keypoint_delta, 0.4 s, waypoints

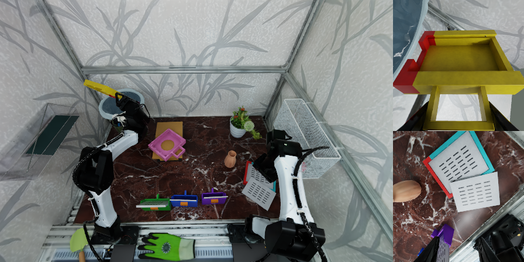R 289 677 318, 6 99 14, 59 8 -80, 45. L -368 527 654, -67 -17 72, -31 -82 -48, 64. Camera 893, 0 77 64, 100 0 0

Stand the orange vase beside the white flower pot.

R500500500503500496497500503 L494490492504493493504452499
